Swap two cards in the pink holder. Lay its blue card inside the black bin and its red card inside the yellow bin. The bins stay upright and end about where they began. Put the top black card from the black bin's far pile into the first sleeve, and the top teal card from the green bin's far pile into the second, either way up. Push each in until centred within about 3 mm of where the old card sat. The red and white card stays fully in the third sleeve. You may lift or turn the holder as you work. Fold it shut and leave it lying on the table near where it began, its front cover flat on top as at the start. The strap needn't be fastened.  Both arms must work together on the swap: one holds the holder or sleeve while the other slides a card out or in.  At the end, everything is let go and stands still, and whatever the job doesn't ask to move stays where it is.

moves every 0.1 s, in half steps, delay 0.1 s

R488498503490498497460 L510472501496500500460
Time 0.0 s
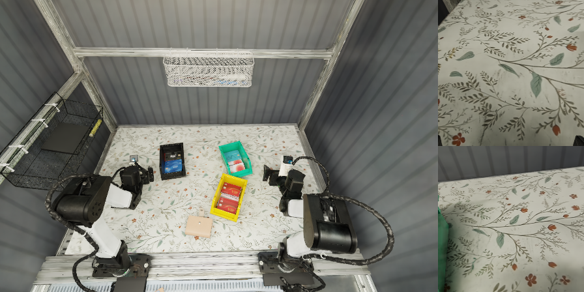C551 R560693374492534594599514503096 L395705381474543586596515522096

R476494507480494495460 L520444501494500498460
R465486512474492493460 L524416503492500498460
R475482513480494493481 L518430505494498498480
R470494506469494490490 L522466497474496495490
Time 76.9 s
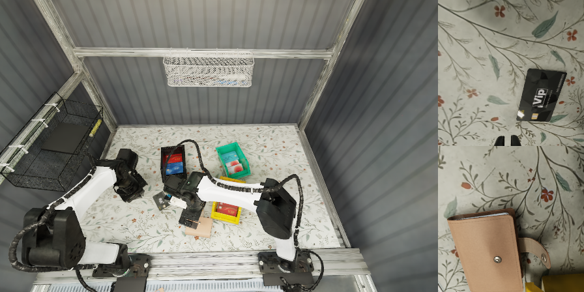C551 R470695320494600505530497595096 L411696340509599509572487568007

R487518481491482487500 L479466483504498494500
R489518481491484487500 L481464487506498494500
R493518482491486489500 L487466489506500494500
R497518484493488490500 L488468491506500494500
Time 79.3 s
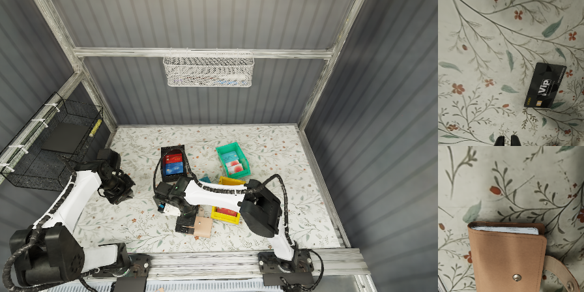C551 R467702315501600499515501599096 L405689336515598513568480570007

R494556502
R494552502
R496548500
R496542500
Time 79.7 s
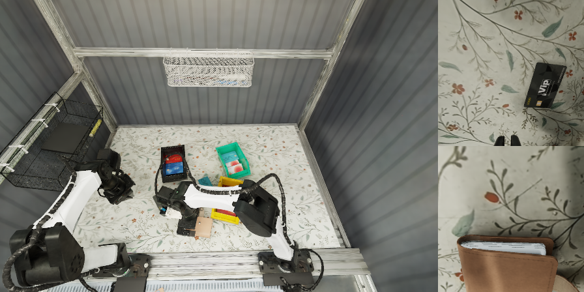C551 R467708315502600499515501599096 L405689336515598513568480570007

R498538500
R498532502
R500530500
R500532500
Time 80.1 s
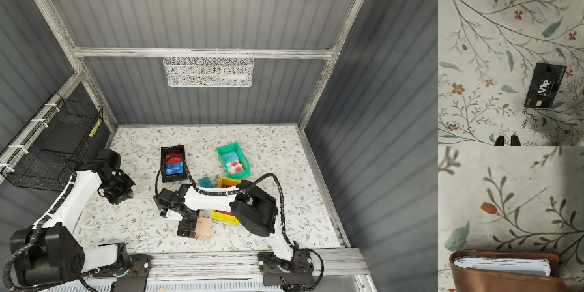C551 R466712315501600499515501599096 L405689336515598513568480570007

R502534500
R504530500
R504524498500504498495
R504518498500504498495
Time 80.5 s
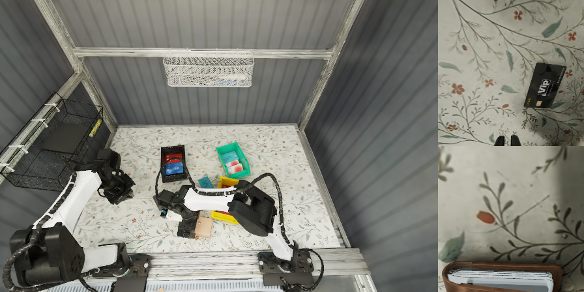C551 R466714315501600499515501599095 L405689336515598513568480570007

R504516500500504498495
R504516500500502498495
R504516500500502498495
R506514500500502498495
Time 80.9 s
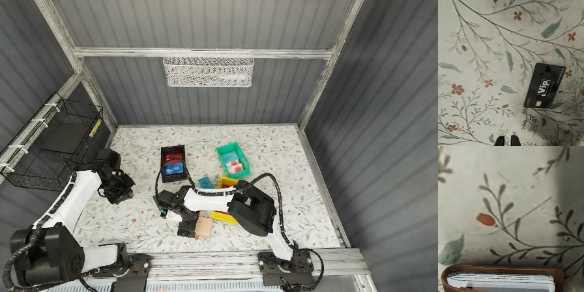C551 R466715315501600499515501599088 L405689336515598513568480570007

R504510500500502498495
R502504500500502500495
R500500502500502500495
R500500502500500500495
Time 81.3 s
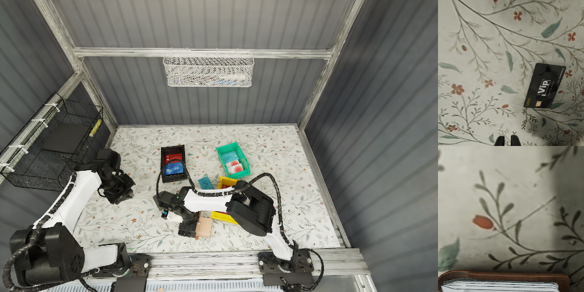C551 R466717314501600499516501599081 L405689336515598513568480570007

R502498502500500500495
R502498502500500500495
R502498502500500500495
R502498502500500500495
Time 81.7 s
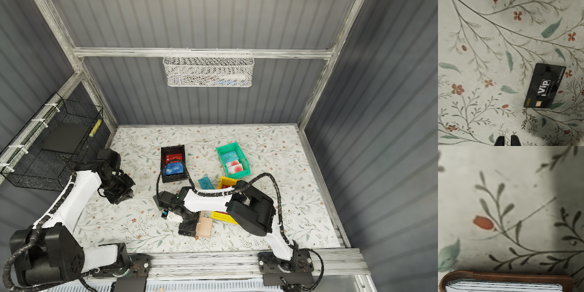C551 R466717314501600499516501599076 L405689336515598513568480570007

R502500500500500500495
R500500500500500500509
hold
hold
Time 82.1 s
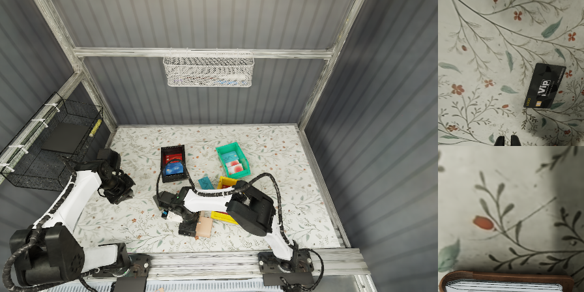C551 R466717314501600499516501599076 L405689336515598513568480570007

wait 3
R485498511500510500504
R471498520500522500500
R458498530500532500500
R452498535502540502500
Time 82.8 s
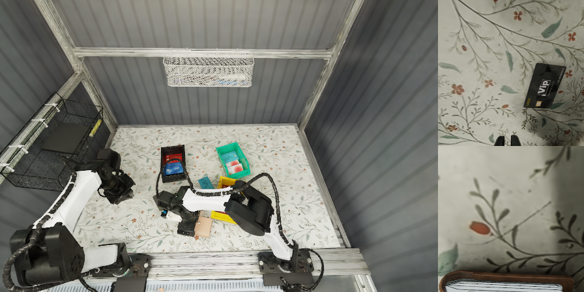C551 R465717315503600498521501598076 L405689336515598513568480570007

R454498539502548502500
R458498540502556502500
R462498540502560502500
R466498538502562502500
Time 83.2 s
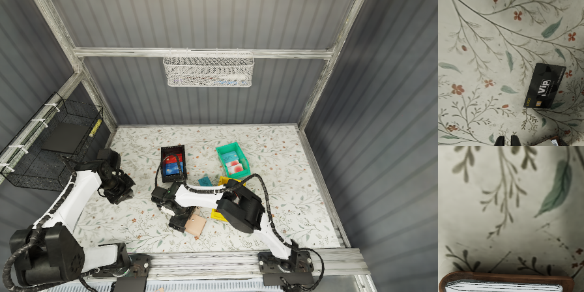C551 R458717320502600498541501591076 L405689336515598513568480570007

R468498536502562502500
R468498536502562502500
R472498534502560500500
R474498533502556500500
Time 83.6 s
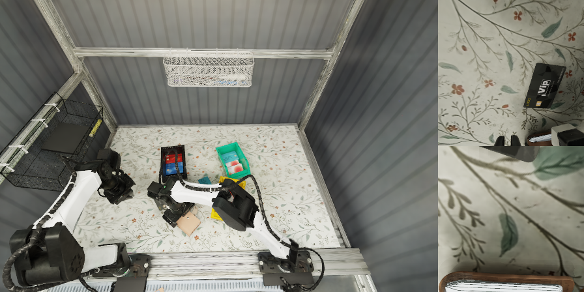C551 R452717324501600498565501576076 L405689336515598513568480570007

R485498525500540500500
R493498518500526500500
R499498512500514500500
R499500510500508500500
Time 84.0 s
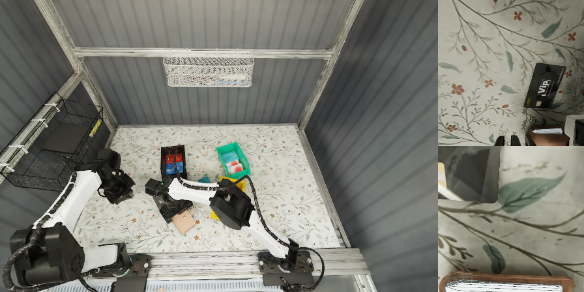C551 R450717327500600498578501563076 L405689336515598513568480570007

R498498508500506500521
R500500508500504498521
R500498508502504498514
R500498504
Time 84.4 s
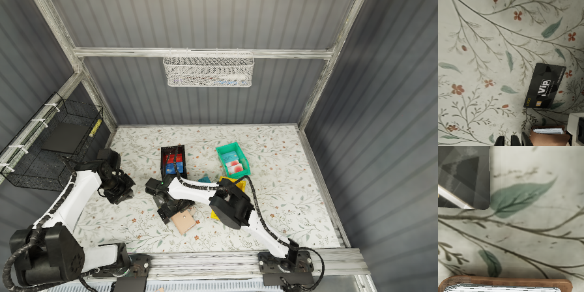C551 R450717328500600498579501561096 L405689336515598513568480570007

hold
hold
hold
hold
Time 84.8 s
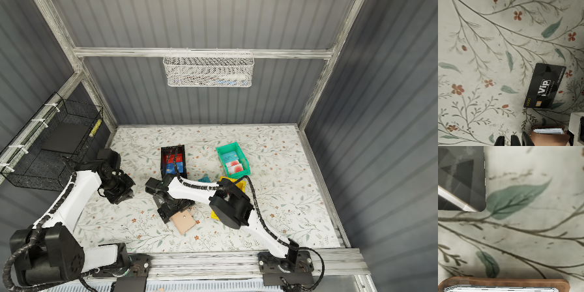C551 R450717328501600498580501560096 L405689336515598513568480570007

hold
hold
R500494500
R498490500
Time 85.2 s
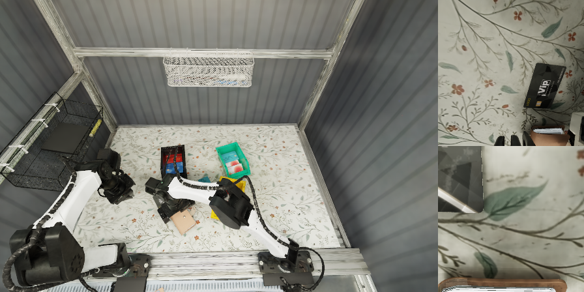C551 R450717328501600499580500560096 L405689336515598513568480570007

R498460500
R500434498
R509424490506498506460
R521426481512498509460
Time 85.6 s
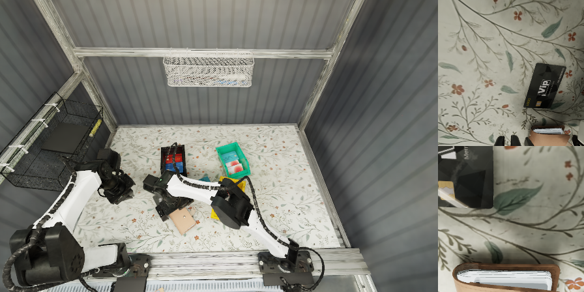C551 R449711329500600499580501560087 L405689336515598513568480570007

R538432468525500517460
R530426464538500532460
R518428463548498543460
R502432472551500551471
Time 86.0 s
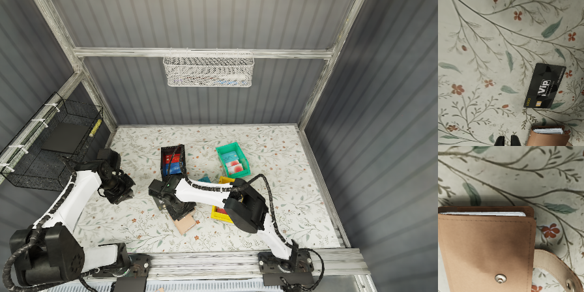C551 R459705322499600508579496561021 L405689336515598513568480570007

R497442480553502553488
R501450482553504553500
R503456480553504553500
R505456480553504553500
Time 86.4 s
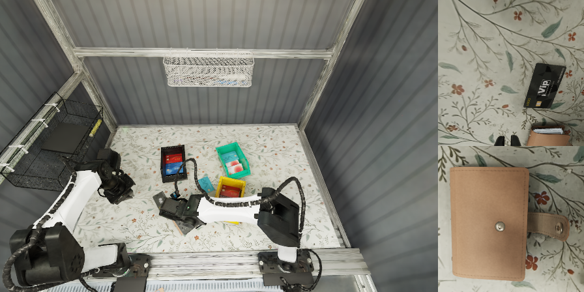C551 R465701315482594530578495562000 L405689336515598513568480570007

R507458480553504555500
R511460481553506555500
R513460479553506557500
R515458477553506557500
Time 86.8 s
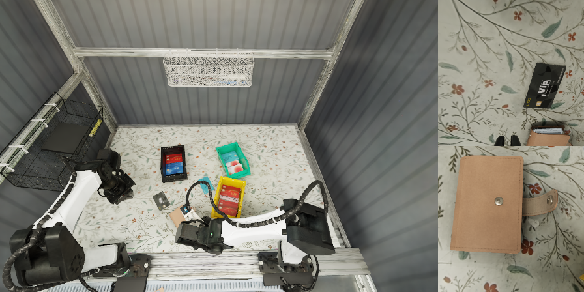C551 R472701308467580549577493564000 L405689336515598513568480570007

R511464483547508555500
R507472488541508552500
R496482500528510544500 L530508500504506492500
R490490505516510535500 L560514501511512487500
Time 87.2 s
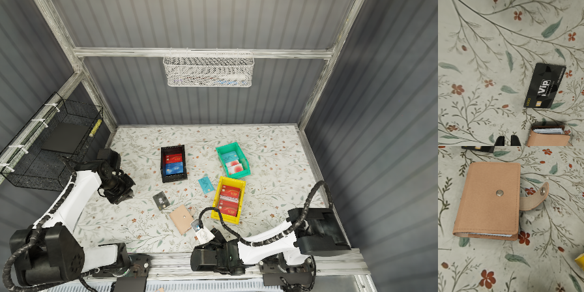C551 R477703303454562564576491564000 L405689336515598513568480570007

R485496509508508529500 L580518501515516483500
R490500505505506522500 L570508506517512483500
R496506504503504518500 L559502513517506483500
R494504502501502516500 L551502515517504485500
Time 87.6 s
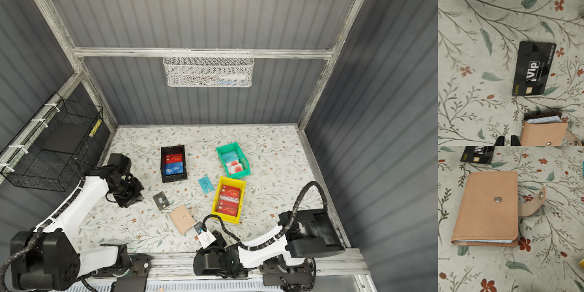C551 R476704304451555568579494561000 L415693335522596515573474563007

R496506502501502514500 L551504511515506487500
R498504502501502512500 L545500511513504489500
R498502500501502512500 L537496512513504489500
R500500500501502510500 L529496512513502491500
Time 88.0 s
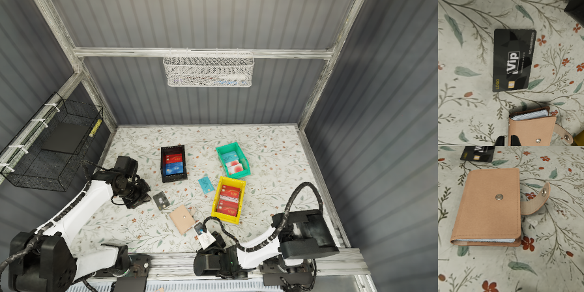C551 R475707304451554568579495561000 L423694335527594518574467559007

R502500502501502510500 L526498507511502491500
R502500502501502510500 L524498507510502493500
R502500500501502510500 L524496507508502492500
R502500502502502508500 L524496505508504492500
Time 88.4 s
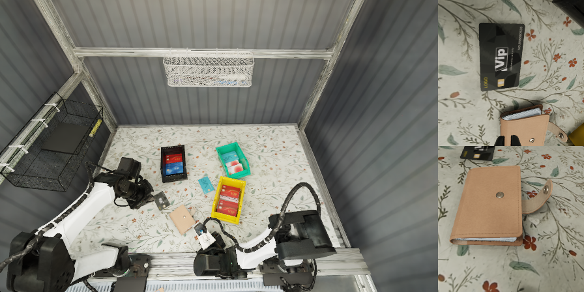C551 R475708304450554568579496561000 L426695336530593520573464557007

R504498502502502508500 L520494505508502492500
R504496500502502508500 L514494505506502494500
R504494500501502510500 L510494505506500496500
R504494500502502508500 L508494504504500496500
